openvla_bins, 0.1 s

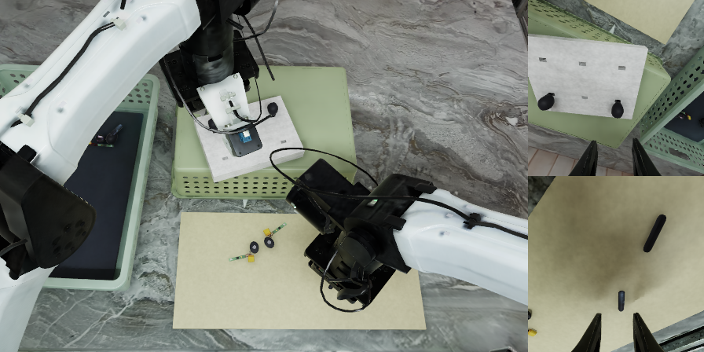R 102 143 692, -8 42 90, 75 62 -23, 30. L -67 -97 641, -4 35 94, -90 39 -18, 31. Camera 712, 6 -44 -90

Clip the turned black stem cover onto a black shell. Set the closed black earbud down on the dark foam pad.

128 128 128 129 129 128 81 128 128 128 128 128 128 88
